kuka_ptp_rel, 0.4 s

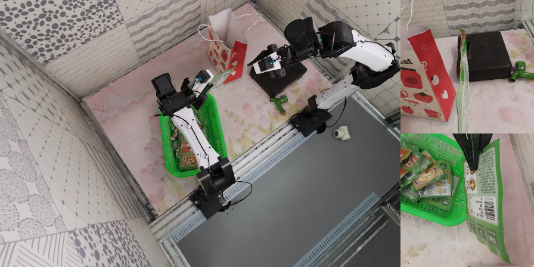R joints 51 79 103 -63 -2 -36, 224 -19 382, 44 63 -64, 89 -20 42, 40. L joints -7 86 84 -59 68 67, 296 114 315, 5 -95 -31, -99 -2 -11, 4. Camera -15 389 1033, 24 -19 -95, -59 -81 1

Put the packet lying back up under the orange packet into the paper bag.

R: PTP_REL {A1 -0.04, A2 -0.14, A3 -0.05, A4 0.17, A5 -0.28, A6 -0.25}
R: GRIP(40.2)
L: PTP_REL {A1 0.01, A2 0.15, A3 0.25, A4 -0.14, A5 0.00, A6 -0.01}
L: GRIP(0.0)
